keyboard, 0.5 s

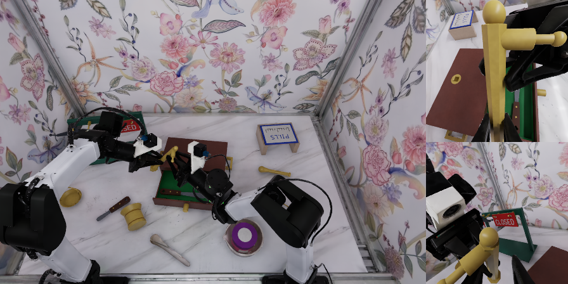R -127 643 479, -74 -18 64, 57 34 75, 31. L -175 671 485, 81 57 14, 7 15 -99, 15. Camera 865, 0 77 64, 100 0 0

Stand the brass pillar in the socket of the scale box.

R> a4 r1 w4 x1 L> x15
